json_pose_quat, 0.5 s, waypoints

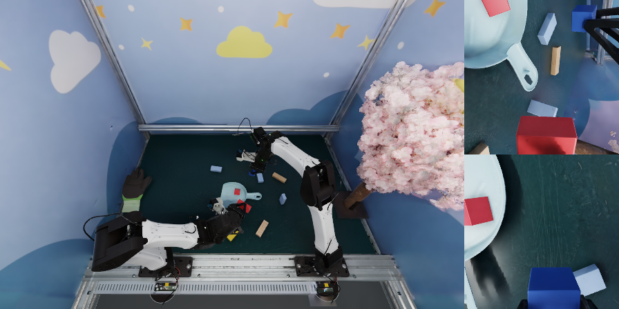R 399 -60 107, 6 24 -97, 95 -31 -2, 29. L 195 3 124, 73 -53 -44, 36 -26 90, 29. Camera -135 56 869, 64 -1 -77, 0 -100 1
{"right": {"position": [0.399, -0.060, 0.107], "rotation": [0.081, -0.804, -0.581, -0.098], "gripper": 0.029}, "left": {"position": [0.195, 0.003, 0.124], "rotation": [0.472, 0.755, 0.386, 0.241], "gripper": 0.029}}

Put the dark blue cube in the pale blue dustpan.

{"right": {"position": [0.342, 0.058, 0.097], "rotation": [0.088, -0.750, -0.647, -0.103], "gripper": 0.019}, "left": {"rotation": [0.472, 0.755, 0.385, 0.243], "gripper": 0.018}}
